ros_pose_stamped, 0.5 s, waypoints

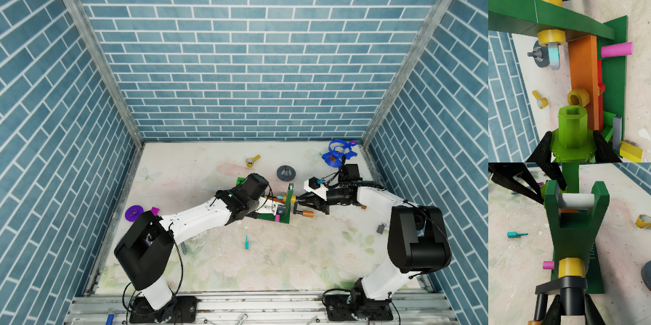R 330 -163 129, 18 84 -50, 98 -19 4, 22. L 329 0 143, 58 -35 -74, -72 21 -66, 40. Camera -126 62 903, 64 -1 -77, -1 -100 1
right_pose: {position: {x: 0.3301, y: -0.1629, z: 0.1286}, orientation: {x: -0.661, y: -0.562, z: -0.395, w: 0.302}}
right_gripper: {position: 0.0221}
left_pose: {position: {x: 0.3287, y: -0.0002, z: 0.1432}, orientation: {x: -0.535, y: 0.765, z: -0.329, w: 0.146}}
left_gripper: {position: 0.0403}

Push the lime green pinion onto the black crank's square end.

right_pose: {position: {x: 0.3301, y: -0.1629, z: 0.1285}, orientation: {x: -0.661, y: -0.561, z: -0.395, w: 0.304}}
right_gripper: {position: 0.0087}
left_pose: {position: {x: 0.3510, y: -0.0234, z: 0.1460}, orientation: {x: -0.535, y: 0.737, z: -0.382, w: 0.154}}
left_gripper: {position: 0.0270}
